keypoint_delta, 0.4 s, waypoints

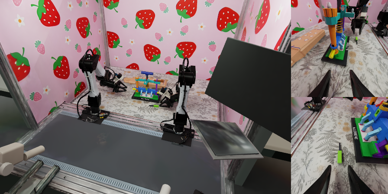R 124 832 1095, -80 57 18, 22 0 98, 41. L -165 791 1240, 94 34 -5, -5 -1 -100, 44. Camera 872, 0 58 82, 100 0 0

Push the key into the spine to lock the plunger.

R494507508500501505505497513 L500500500500500496500500505
